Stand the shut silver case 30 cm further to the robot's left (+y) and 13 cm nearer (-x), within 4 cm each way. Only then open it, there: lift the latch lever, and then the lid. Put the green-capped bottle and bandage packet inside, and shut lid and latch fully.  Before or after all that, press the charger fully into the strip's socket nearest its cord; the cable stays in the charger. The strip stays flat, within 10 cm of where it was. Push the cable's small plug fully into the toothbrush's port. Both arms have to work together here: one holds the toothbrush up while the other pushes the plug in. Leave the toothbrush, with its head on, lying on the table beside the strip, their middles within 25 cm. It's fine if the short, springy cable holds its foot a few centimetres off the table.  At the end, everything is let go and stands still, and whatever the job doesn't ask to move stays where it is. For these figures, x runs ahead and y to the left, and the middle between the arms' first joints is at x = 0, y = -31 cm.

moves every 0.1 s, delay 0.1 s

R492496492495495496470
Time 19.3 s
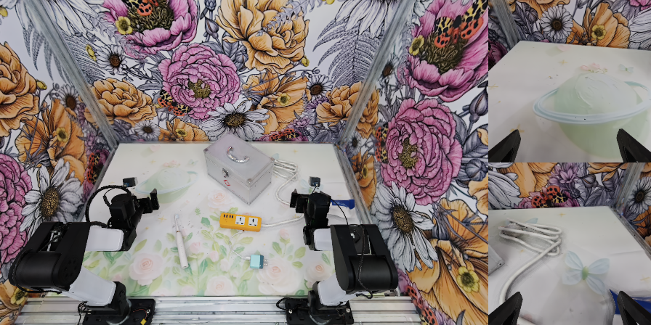C549 R566695380512537592599498488094 L404694380489536593599497513094

R485492484490491492470
R478487478486487489485
R474488475484484487500
R473495474480483486500
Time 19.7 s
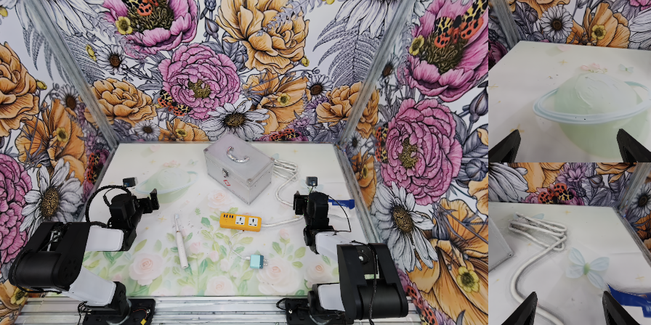C549 R562690376508542590599491495065 L404694380489536593599497513094

R474501471478483486500
R474502469477483485500
R475500468477483485500
R476499467478483485500
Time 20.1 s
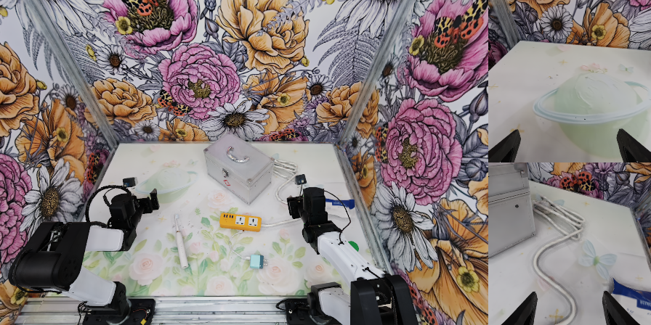C549 R554686369500555583597479514065 L404694380489536593599497513094

R478498467478484485500
R480499465478484485500
R481499465479485484500
R483501465480485484500
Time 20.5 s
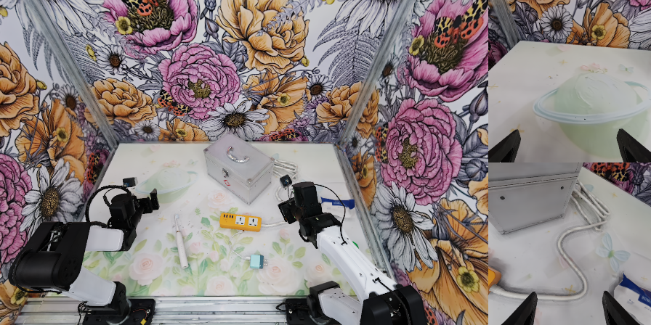C549 R545684362494570571589472536065 L404694380489536593599497513094

R483503465480485484500
R485505466480486483500
R485506466480486483500
R486506467481486483500
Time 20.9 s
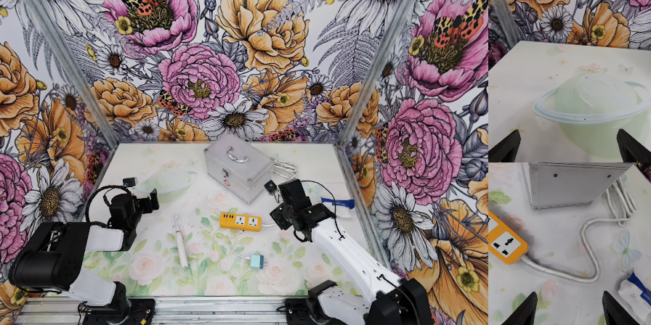C549 R537684353493583556577469556065 L404694380489536593599497513094

R487507467481486483500
R487508467482486483500
R487510467482486484500
R487511467482486484500
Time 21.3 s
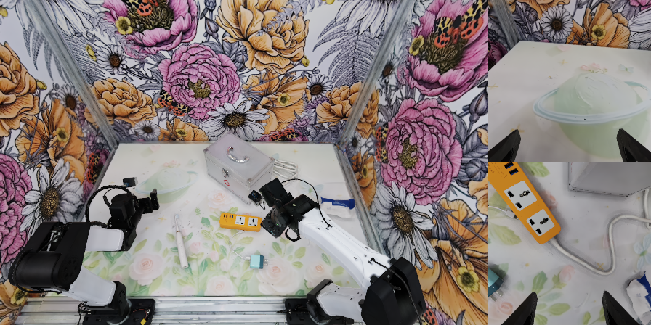C549 R529686345497592540562470573065 L404694380489536593599497513094

R487512468482486484500
R487513469483486484500
R487513469483485484500
R487513469483485484500
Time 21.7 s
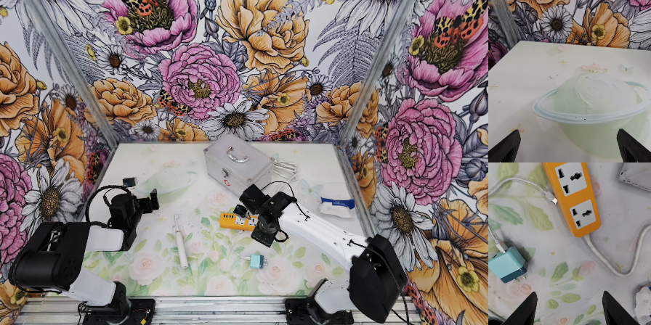C549 R522691336505597524546476586065 L404694380489536593599497513094

R486513469482485484500
R488512470483486485500
R491510471484488487500
R494507474486490489500
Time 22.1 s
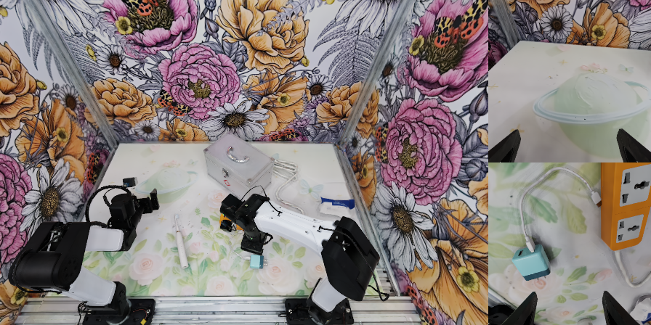C549 R515697329516598512529484594065 L404694380489536593599497513094

R499502480489493492500
R500501483490494492500
R501500484490494492500
R500501483491494492500
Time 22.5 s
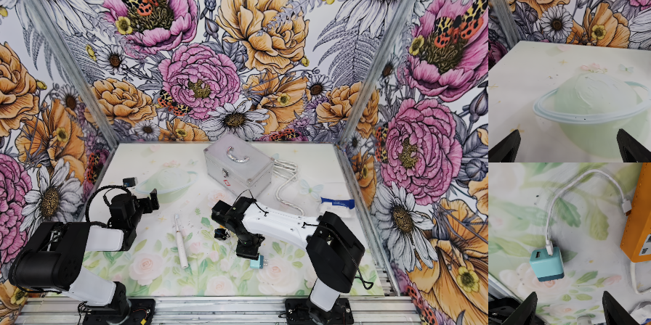C549 R513699326521598506522489597065 L404694380489536593599497513094

R501501483491494493500
R502500483491495493500
R501500485491495493500
R501500485491495493500
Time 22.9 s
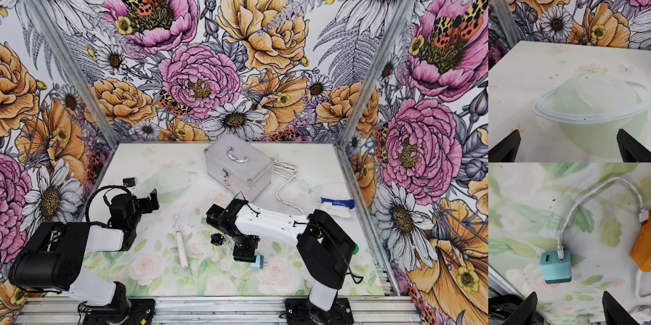C549 R510701323525597502516494598065 L404694380489536593599497513094

R503499486492496493500
R506497488493497494500
R507496489494498495500
R508496490495499495500
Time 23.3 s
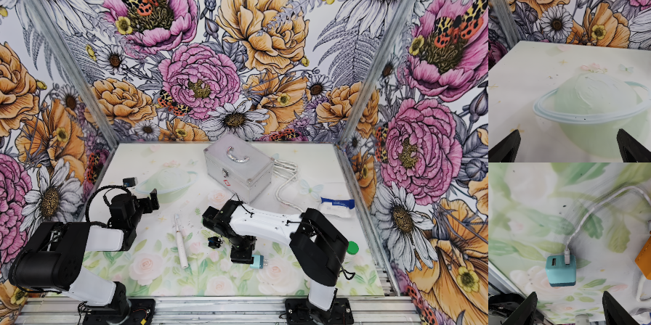C549 R509702322526596500513496599065 L404694380489536593599497513094

R507496491495499495500
R507496491495499495500
R507496492496499496500
R506497493497499497500
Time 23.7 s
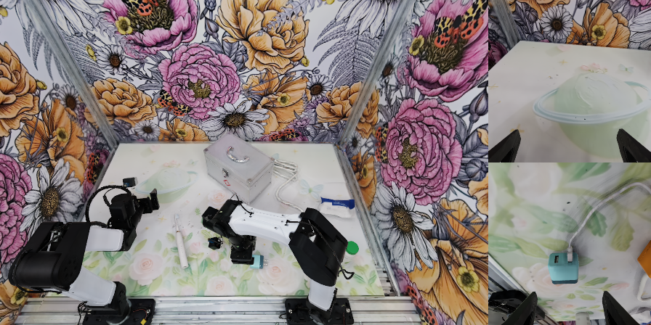C549 R509701321528596498513498599065 L404694380489536593599497513094

R504498496498499498500
R502499498
hold
hold
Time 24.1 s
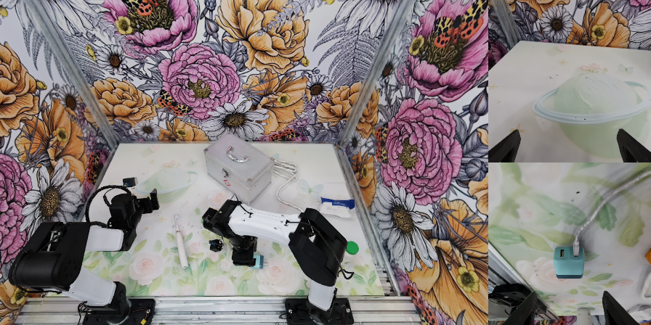C549 R511701319531595496512500599065 L404694380489536593599497513094

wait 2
R504513500
R509527499
R513536498500499500500
R513537499
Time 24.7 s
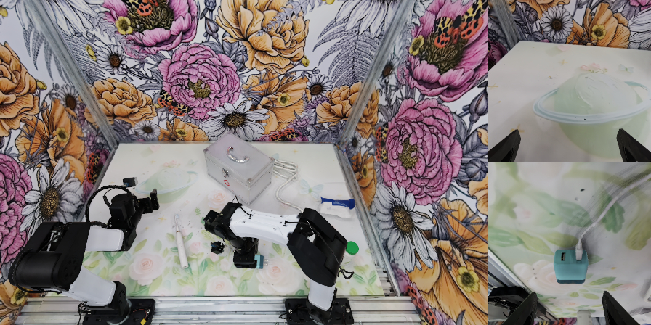C549 R513705318532595495511501599065 L404695380489536593599497513094

R507531503502499502500
R504528505503500503500
R502520505502501502500
R501513505
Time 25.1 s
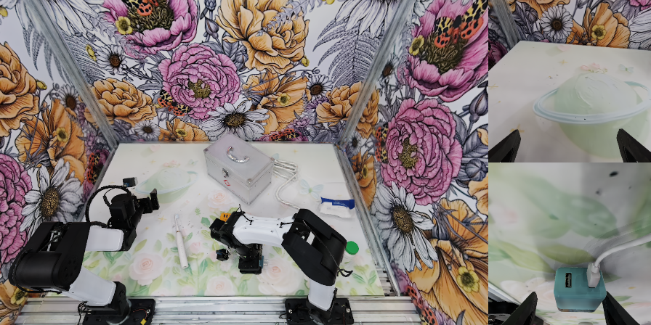C549 R516713317532595495510502600065 L404695380489536593599497513094

R501508505502501501465
R502506503501501500465
R504505502501501500482
R504505502501501500489
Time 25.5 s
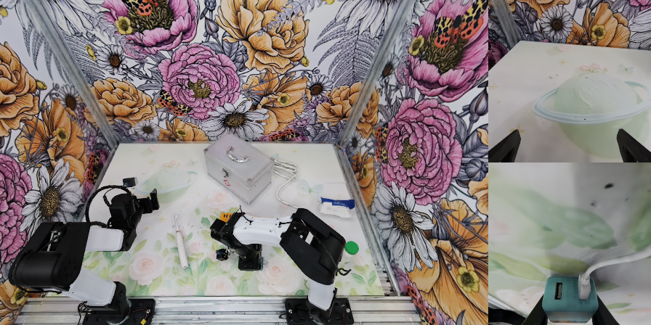C549 R515714318530595496510501600041 L404695380489536593599497513094

R504505502501500500489
R504505502501500500489
R504505501
R503505501
R503492502505506505490
R503479502508511510490
R502474504512515514490
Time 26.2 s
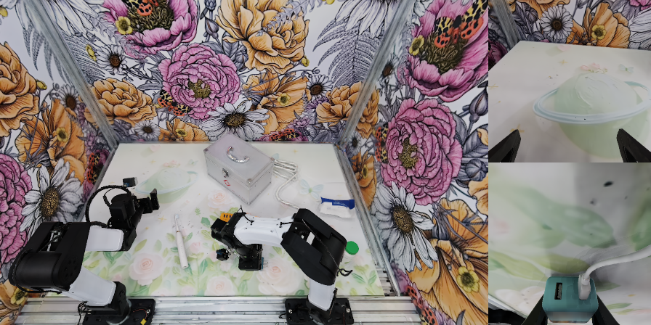C549 R516714317529596497511500599041 L404695380489536593599497513094

R499471508514517517490
R499479510514518517490
R500487511513519517490
R499491513514519518490
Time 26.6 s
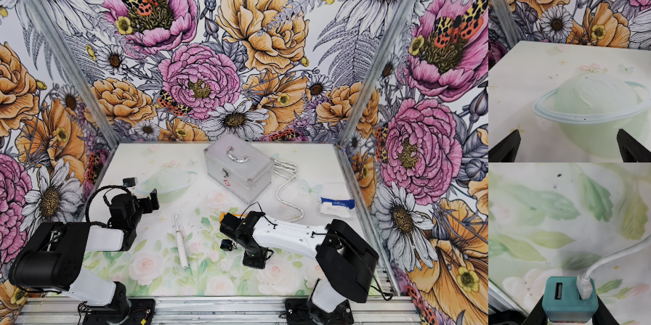C549 R517706319514599506526491596041 L404695380489536593599497513094

R496492515514520519490
R494491518515520520490
R492490519516520520490
R493490520516519521490
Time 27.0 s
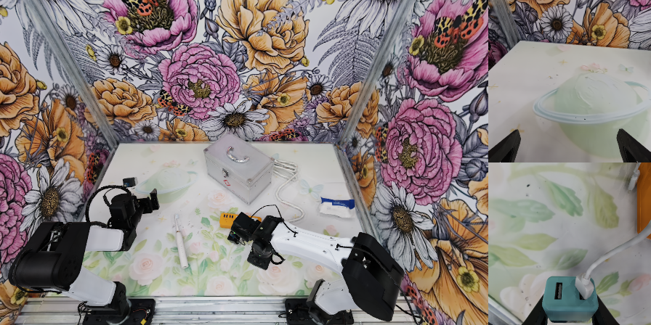C549 R518705321501599515543486589041 L404695380489536593599497513094

R493488521517519521490
R493487523517520521490
R492486524518520521490
R492486525518521522490
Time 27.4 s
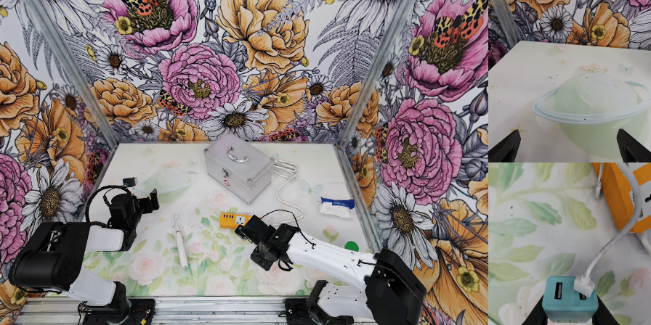C549 R519705324488595527559484579041 L404695380489536593599497513094

R493485525519521522490
R493483526519521523490
R493481527519521523490
R493480528519522524490
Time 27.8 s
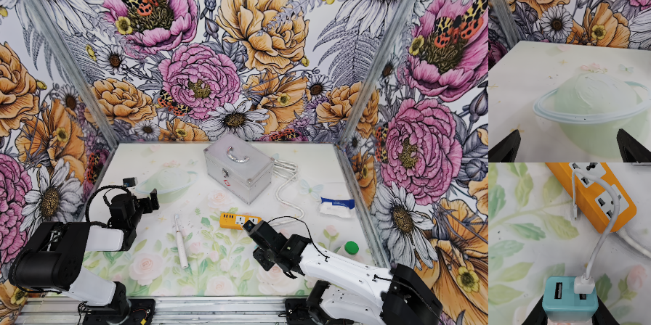C549 R519705327480589542574486566041 L404695380489536593599497513094

R493478528520522524490
R493477528520522524490
R493475528520522525490
R493474527521521525490
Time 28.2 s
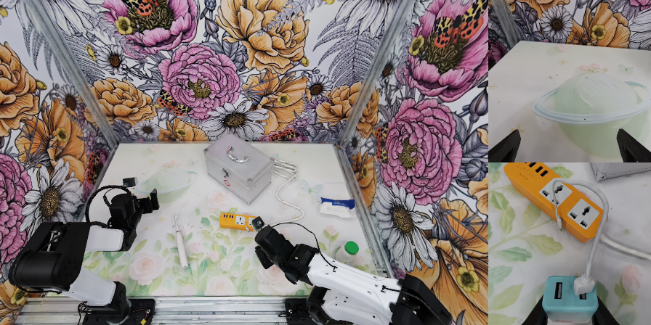C549 R520704331476579557586490550041 L404695380489536593599497513094

R493473527521521526490
R494472526522522526490
R494469527522522527490
R495468526522522528490
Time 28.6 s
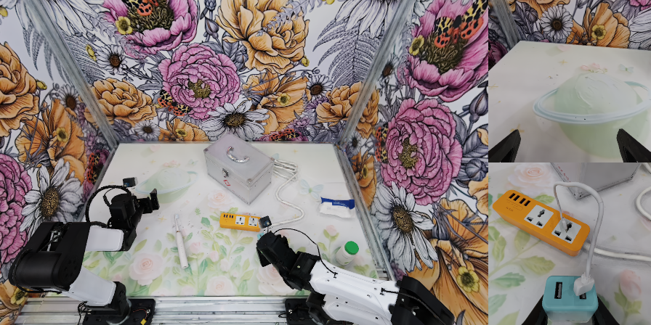C549 R521703335476566571594498534041 L404695380489536593599497513094

R496468526522523528490
R497468525522522528490
R498466524522522529490
R499464524523522530490
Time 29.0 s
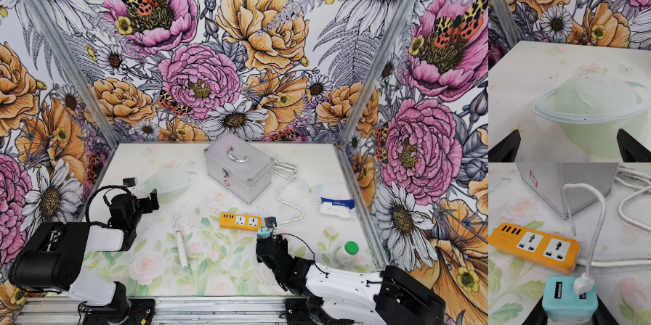C549 R521703340480553583598508519041 L404695380489536593599497513094

R499463522523522531490
R499463521524522531490
R500461520524522532490
R501460520524523533490
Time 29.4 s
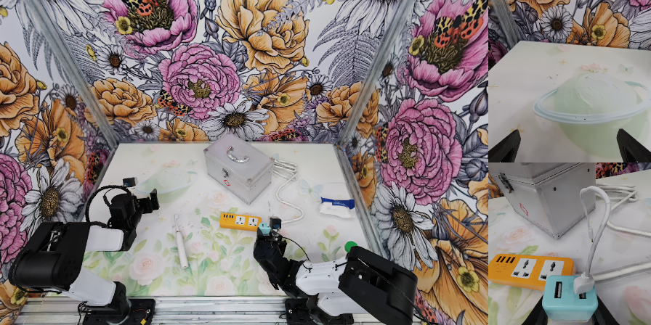C549 R521702345488538592598520504041 L404695380489536593599497513094

R503459518524522534490
R499463515518517522490
R493467513512512511490
R487471511506507501490
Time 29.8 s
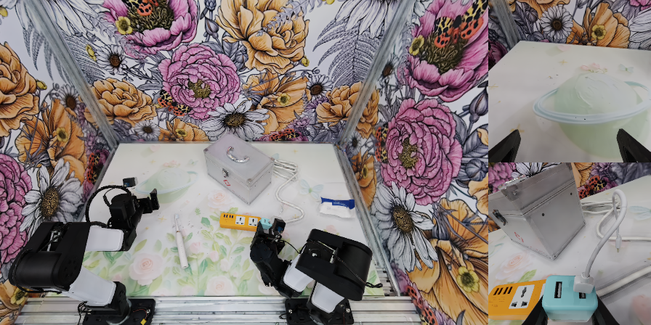C549 R521699349499524597594533493041 L404695380489536593599497513094

R488481508501505493490
R491490505497504486490
R492495504495504482490
R492497504495503481490
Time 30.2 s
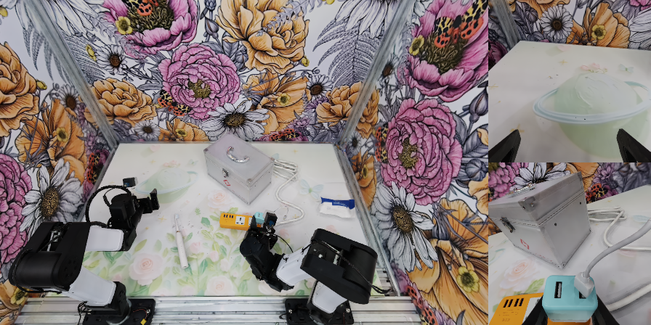C549 R516695352503525597596526491041 L404695380489536593599497513094

R494496504496503482490
R497496503497503485490
R498498502499503488490
R498499502500503491490
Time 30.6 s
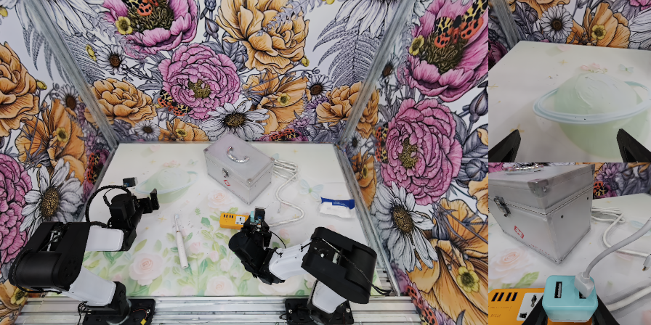C549 R514696353508532595599507490041 L404695380489536593599497513094

R498499502501503493490
R497496503502503496490
R497491503504503499490
R497490503505503501490
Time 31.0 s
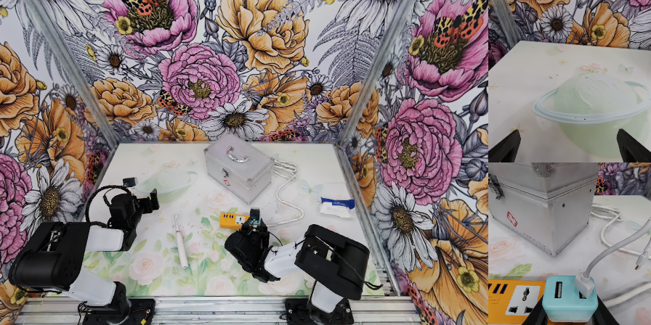C549 R514700353511535593599497490041 L404695380489536593599497513094

R498490502505503502490
R498490502504502502490
R497490502504502503490
R497490502504502503490
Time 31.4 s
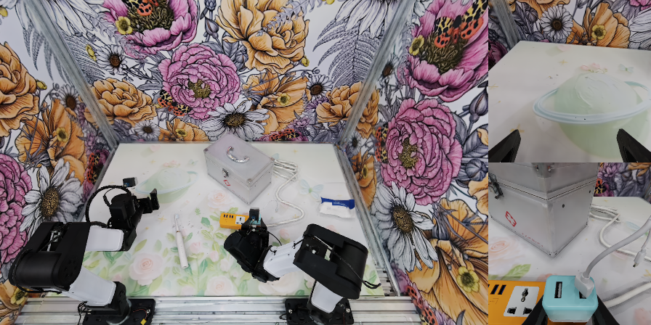C549 R514699353512534593599496489041 L404695380489536593599497513094

R497490502504502503490
R498491502504502503490
R499493502503502502490
R499495502502501502490
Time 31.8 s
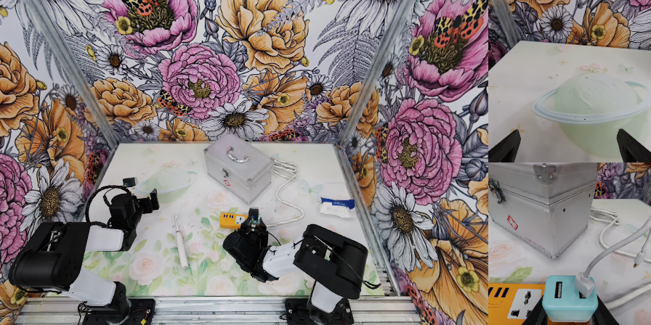C549 R513698353512532594599497488041 L404695380489536593599497513094

R499496501
R499498501
hold
hold
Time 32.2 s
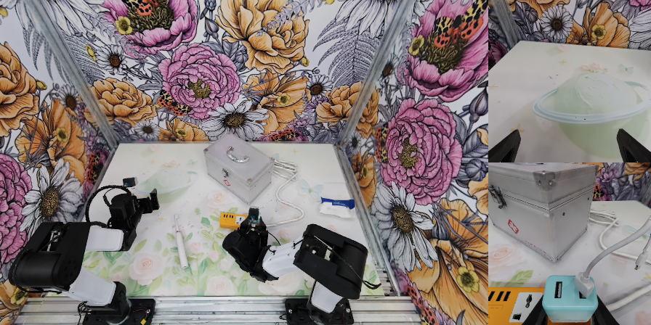C549 R513697354513531594599498487041 L404695380489536593599497513094

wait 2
R498500498
R496500495
R496500495
R499501496
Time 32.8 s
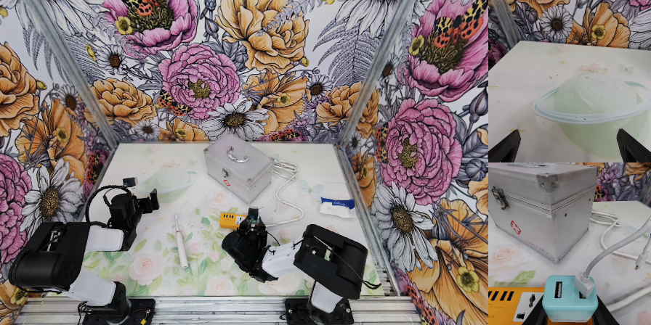C549 R512697353512531594599499488041 L404695380489536593599497513094

R502502497
R503502498
R502502498
R502502498
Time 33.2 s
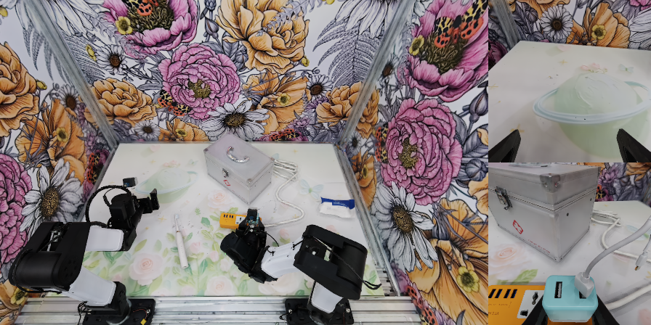C549 R512697353512531594599499488041 L404695380489536593599497513094

R501501499
hold
hold
hold
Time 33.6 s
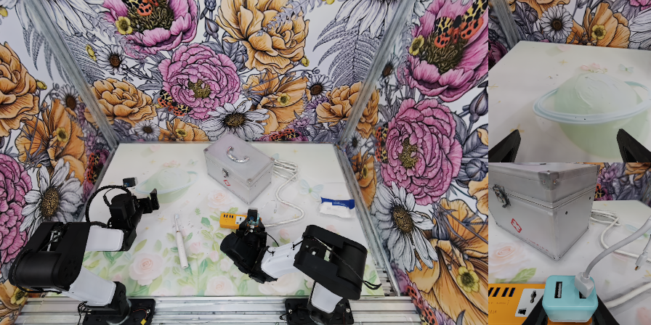C549 R512697352513531594599498488041 L404695380489536593599497513094

hold
R500503500
R500506500
R500508500
R500511499
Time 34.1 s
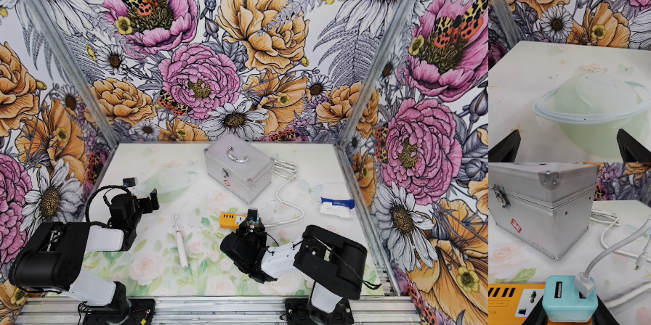C549 R512697353513531594599498487041 L404695380489536593599497513094

R501513499
R502513499
R503510499
R503508498
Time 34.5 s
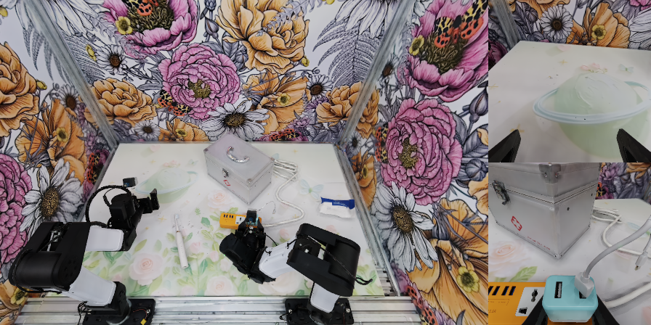C549 R511699353512531594599499487041 L404695380489536593599497513094

R504507498
R505508498
R505508498
R505508498
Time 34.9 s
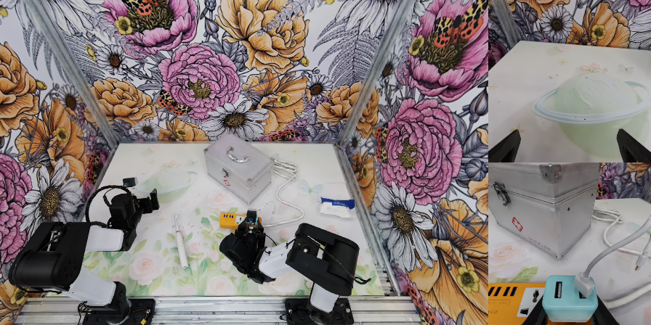C549 R511699353512530594599500487041 L404695380489536593599497513094

R504507498
R502506499
R501504499
R500502499
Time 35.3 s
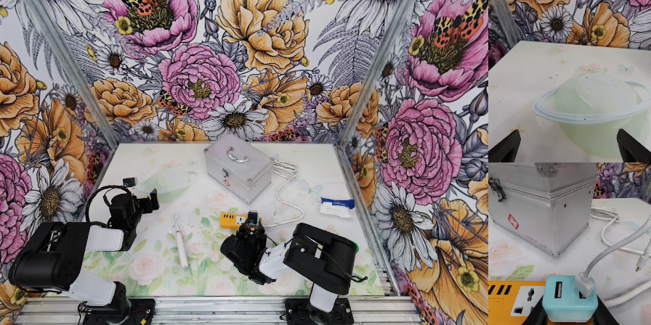C549 R512701352513530594599498487041 L404695380489536593599497513094

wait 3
R499502500
R500504501500500500490
R502514498496498497490
R503523495492496493490
R504529493489494490490
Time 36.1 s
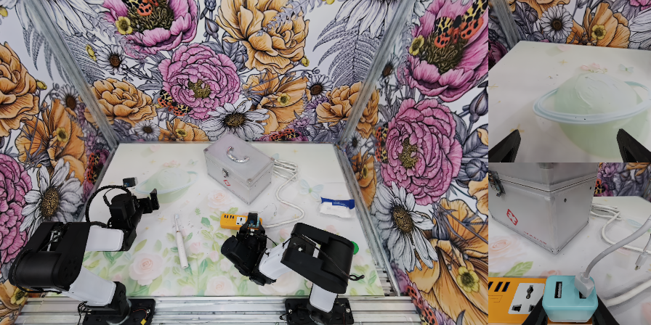C549 R512702352513531594599498487041 L404695380489536593599497513094

R506538490486492487490
R506537490486493487490
R506536490486493488490
R506533490486493488490
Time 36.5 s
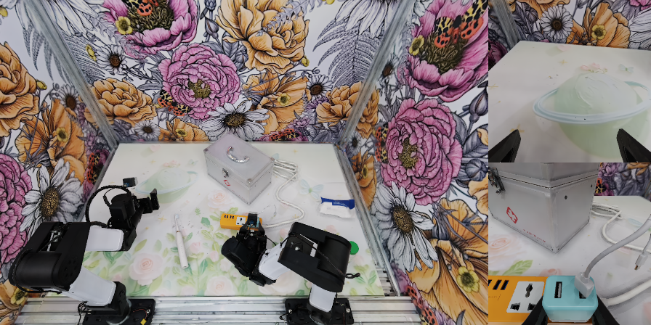C549 R512703352512531594599497488041 L404695380489536593599497513094

R505521494491496492490
R503511496495498495490
R502503499499500499490
R501496502502502502490
R501497502
R501498502
R501498502
R501498502
R501498502
R500498501
R500498501
R500498501
R500498501
R500498501
R500498501
R500498501
R499498501
R500499501501500500525 L504498496498506504462
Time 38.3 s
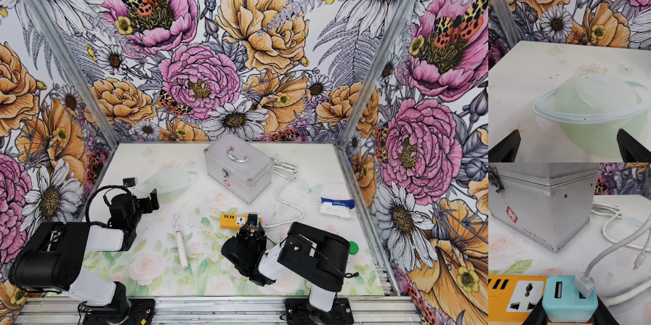C549 R512704352512531594599498488041 L404695380489536593599497513094

R501500500500500500525 L509496491497513509462
R501501500500500500517 L514494488495518513480
R501503499 L515493485495521515500
R500495486 L516498483493522516500
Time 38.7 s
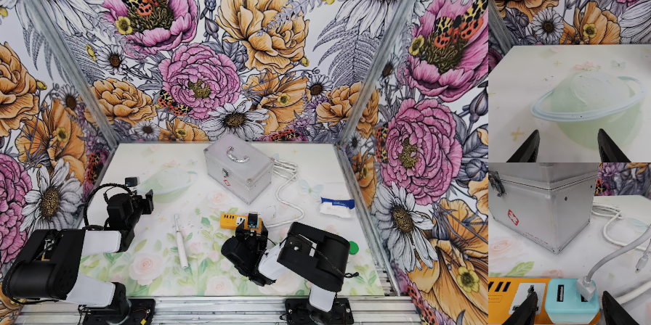C549 R512703352512530595599500488064 L406692379496537593600505503057

R499488473498499498500 L517502482491523517500
R499488474 L514505486492518513500
R508485477495494498474 L514504486493519513500
R520490479492489495474 L514500487493520513500
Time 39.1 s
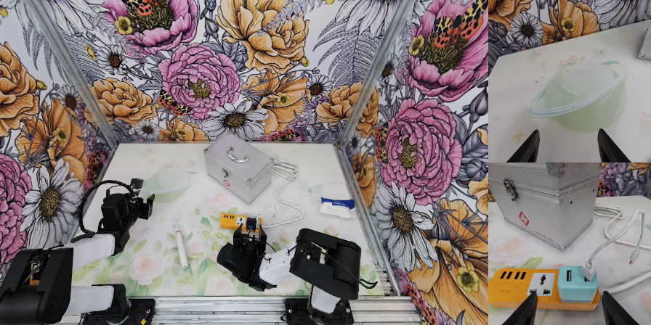C549 R510699347509530595599502490058 L410691374507542590597518484057

R526493480488482494486 L515494487494522515500
R523499484486477493500 L517489487495524516500
R519505487484474491500 L518492485495525516500
R517509488483471489500 L518496482493525516500
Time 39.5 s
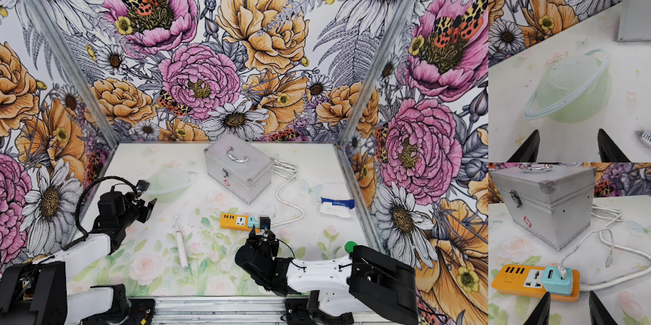C549 R518692343497535594600506501039 L414689371518549586589530465057

R513511486483469489500 L517498481492525516500
R512514484482467488500 L517497481493524516500
R509519482481464488500 L517497481493525516500
R507522481481463488500 L518497480493525515500
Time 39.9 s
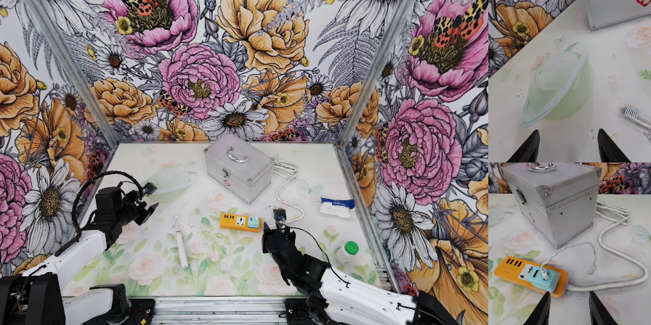C549 R527687343481543588598506518039 L418688367527557577574540445057

R501519481481460491500 L518497479493525515500
R495512481483458495500 L519497479493525515500
R490502484486457500500 L521498478493526515500
R486498486488456503500 L520499478493526515500
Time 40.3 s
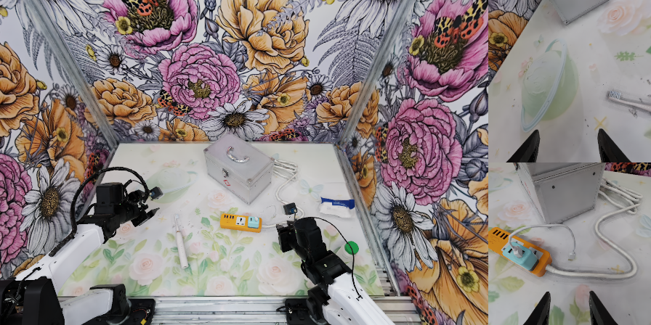C549 R537691344470559575593502536039 L421687363532567567553546429057

R483496489490455506500 L519500477492526515500
R483493492492456508500 L517503477491525515500
R483490496495457510500 L516505477491524515500
R485488499497459512500 L514506477491524516500
